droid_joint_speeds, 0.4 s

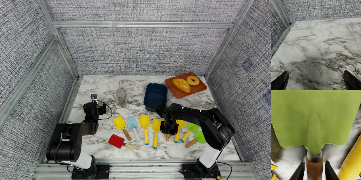R joints 35 103 60 -56 -1 52, 211 -155 16, -14 -9 -99, -27 -95 13, 34. L joints 0 88 25 39 -9 3, 394 325 95, 90 14 -42, 11 -99 -11, 91. Camera -124 66 883, 63 -1 -78, -1 -100 1

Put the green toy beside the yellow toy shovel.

[0.05, -0.34, 0.44, -0.61, 0.10, -0.10, 0.18, 0.00, 0.00, 0.00, 0.00, 0.00, 0.00, 0.00]
